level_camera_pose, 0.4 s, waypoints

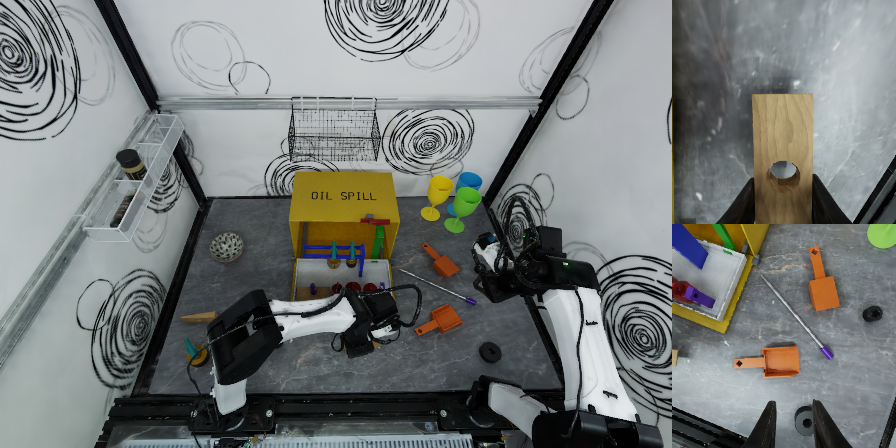R 372 672 367, -17 89 43, 93 0 37, 28. L 69 850 278, 9 99 4, 26 1 -97, 36. Camera 901, 1 77 64, 100 -1 0
R593668342483589543593500537028 L517713319509599504526501403036

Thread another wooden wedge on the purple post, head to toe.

L507701329515599502519500402024
